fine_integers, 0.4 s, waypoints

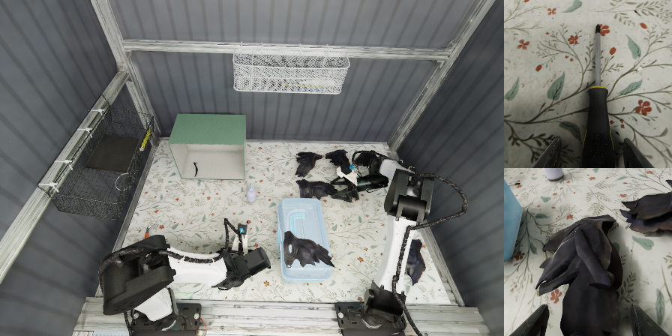R 448 -292 30, 11 86 -50, 97 -20 -12, 68. L 192 88 19, 63 -5 -77, -12 -99 -2, 50. Camera -114 58 877, 62 -1 -78, -1 -100 1
44778,-29248,3019,-17830,-13598,-9061,6817,19249,8806,1860,29375,-1853,10519,4992

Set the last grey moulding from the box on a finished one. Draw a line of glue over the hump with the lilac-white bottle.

44558,-30129,7933,-17840,-13608,-9074,6848,19071,8404,6879,28761,-2615,9854,4980
